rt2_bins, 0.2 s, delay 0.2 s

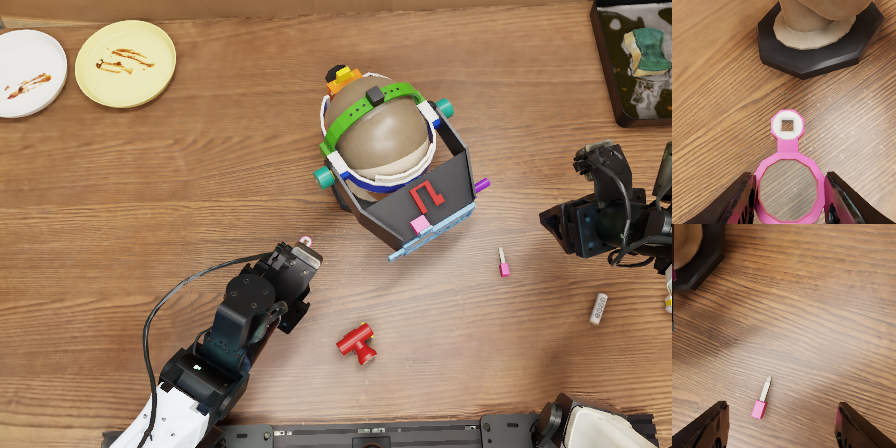R 292 -266 155, 46 32 -83, 31 -93 -19, 51. L 253 113 94, 76 -34 -56, -54 -80 -25, 33. Camera 36 34 888, 33 1 -94, -3 -100 -3

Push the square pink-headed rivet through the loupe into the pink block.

0 118 138 110 116 149 115 158 124 123 141 148 114 113 255
